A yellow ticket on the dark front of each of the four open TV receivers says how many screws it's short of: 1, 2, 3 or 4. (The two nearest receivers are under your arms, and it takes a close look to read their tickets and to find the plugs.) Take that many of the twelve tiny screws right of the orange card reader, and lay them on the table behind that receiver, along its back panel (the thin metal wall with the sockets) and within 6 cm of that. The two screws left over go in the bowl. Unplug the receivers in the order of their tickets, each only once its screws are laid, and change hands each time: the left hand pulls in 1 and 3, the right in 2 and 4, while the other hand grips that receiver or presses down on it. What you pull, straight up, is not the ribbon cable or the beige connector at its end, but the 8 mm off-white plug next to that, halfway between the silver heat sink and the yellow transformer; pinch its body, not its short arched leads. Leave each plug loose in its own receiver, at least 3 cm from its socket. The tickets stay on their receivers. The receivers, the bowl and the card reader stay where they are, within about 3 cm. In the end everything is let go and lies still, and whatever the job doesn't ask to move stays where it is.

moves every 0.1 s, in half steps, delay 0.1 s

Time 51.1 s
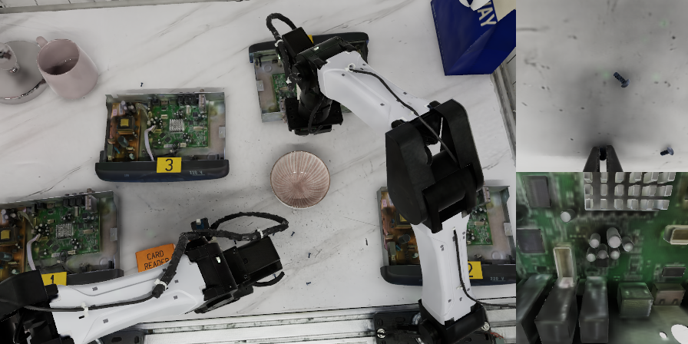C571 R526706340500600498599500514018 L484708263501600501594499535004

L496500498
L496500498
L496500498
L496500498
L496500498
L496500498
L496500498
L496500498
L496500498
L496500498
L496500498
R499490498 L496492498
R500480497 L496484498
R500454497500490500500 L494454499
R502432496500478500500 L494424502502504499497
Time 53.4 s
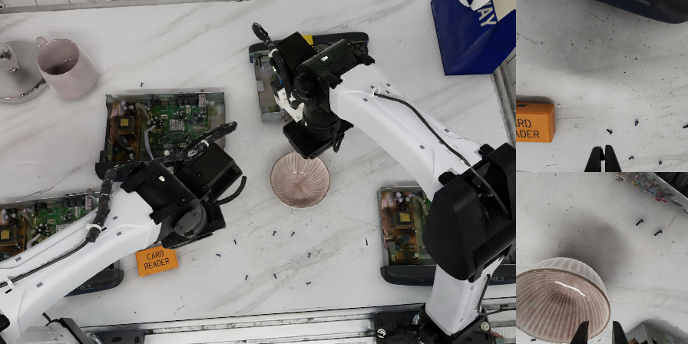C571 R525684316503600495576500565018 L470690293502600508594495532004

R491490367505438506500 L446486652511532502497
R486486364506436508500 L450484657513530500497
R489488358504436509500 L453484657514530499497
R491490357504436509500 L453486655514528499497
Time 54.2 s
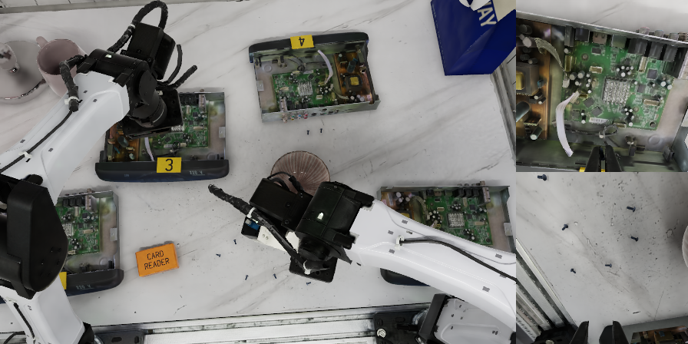C571 R523686270505600498517501599018 L452690341502598518598495518004

R497578455502446509500 L463492605504520499497
R489584476501450512500 L465496603503520498497
R486570491502460513500 L468506591503518498497
R480556497501468512500 L469516578502516496497
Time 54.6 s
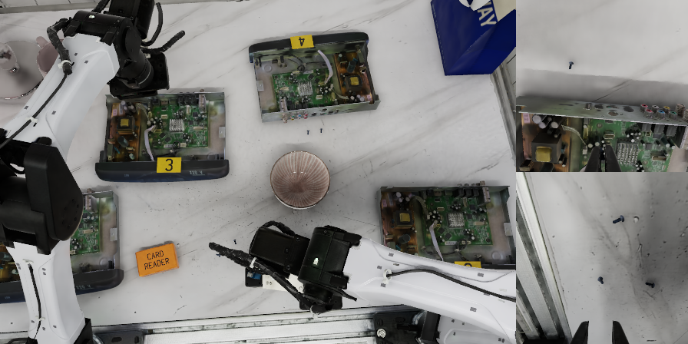C571 R525698264506600498494502600018 L445690360501597522599496512004

R483538500501476512500 L478526554500516497497
R487526500502482509500 L487530542500514497497
R493516498500488507500 L496542525502514499497
R498510497500492503500 L500552520506514498497
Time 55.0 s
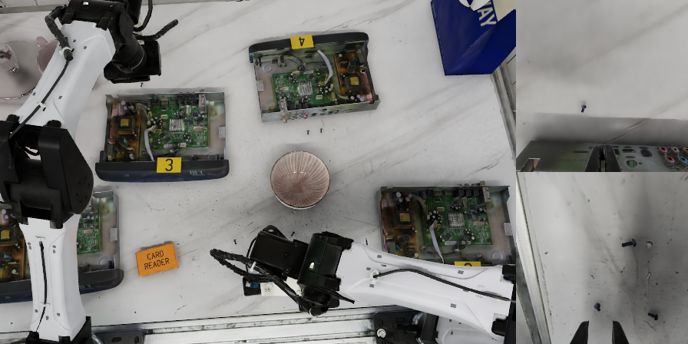C571 R523702265503600500485500599018 L441697366501598521600498508004

R501508494498494501500 L502550516506510498497
R504508492 L502544516508508497497
R504506492 L505520526511506494497
R502504493 L505514524511506494497
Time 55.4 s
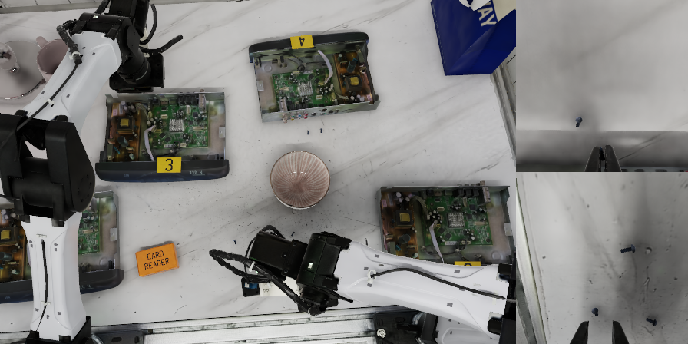C571 R522703265503600500484500599018 L441705365501598520600498505004

R505504494 L504508522508504494497
R504502495 L504508515506504495497
R502500496 L504502515504504495497
R498498497 L504502512504504495497
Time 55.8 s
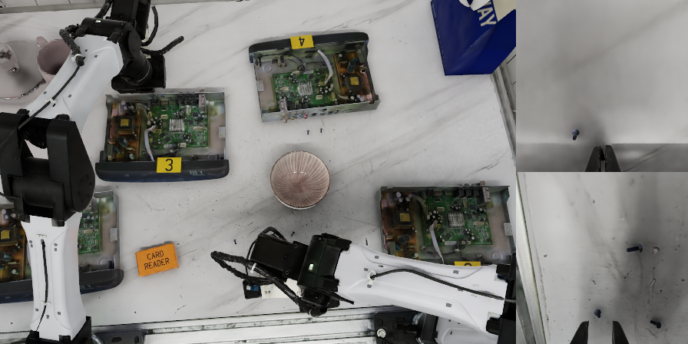C571 R523704265503600500483501598018 L441706367501597523600498504004

R498498497 L503500510502504496497
R498496497 L503500510502504496497
L503500510502504496497
L501500512502504496497
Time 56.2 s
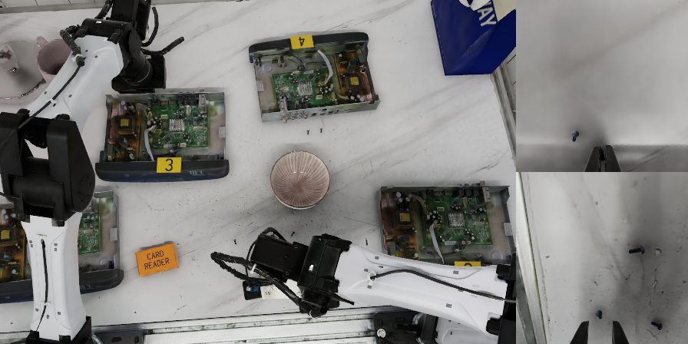C571 R523703264503600500482501598018 L441707367501597522600498504004

L501496512
L500494510
L502494506
L502496503
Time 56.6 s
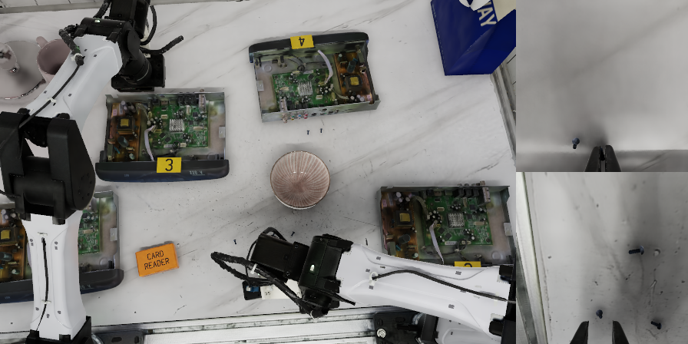C571 R523703264502600500482501598018 L441707368502597523600497503004

hold
hold
hold
L500502497
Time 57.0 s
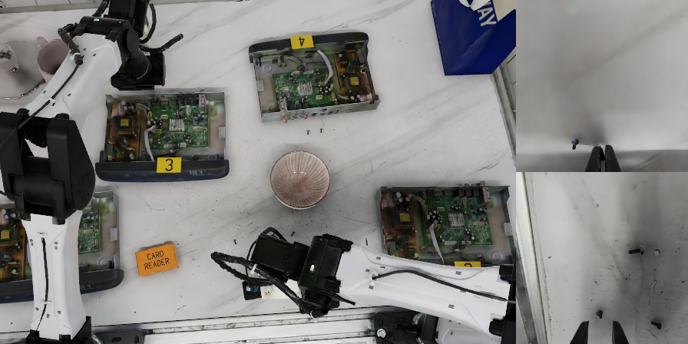C571 R523703264502600499482501598018 L441706368503597524600496502004

hold
L500502497
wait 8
R501508502 L500502497500500500515
R503514500 L499502498500500500515
R504518499 L500502497500500500512
R503522500
R498522501
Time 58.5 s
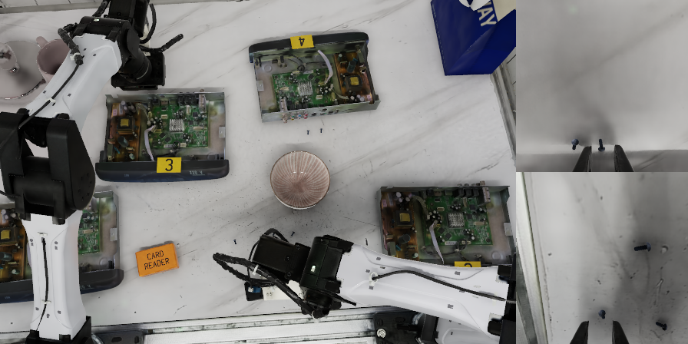C571 R524705264503600499482501598018 L441706368503597524600496502018

R495520504
R495520504
R497518502 L500496503
R498516501 L499494506
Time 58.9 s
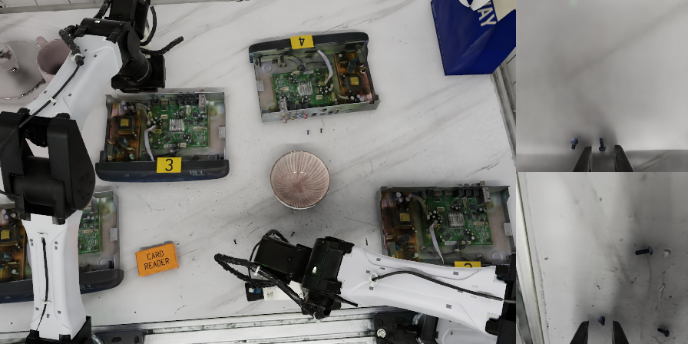C571 R524706264501600500482501598018 L441707368503597523600497502018

R501514502 L501492504
R501514502 L501492504
R501514502 L501492504
R501512502 L500494503
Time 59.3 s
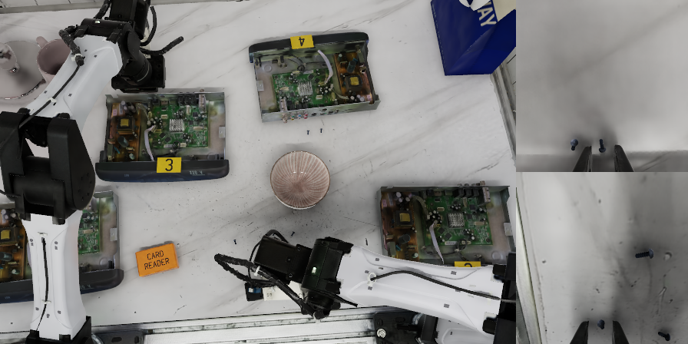C571 R524707264502600500482501598018 L441707368503597523600497502018

R500506503 L500492503
L500494503
L501494502
L501494502
L501494502
L498494501
L500494503
L500494503
L501494502
L501494502
L501494502
L500494503
L498494501
L498494501
L501494502
L501496502
L501496502
L498496501
L498496501
R500500500500500500482 L501496502
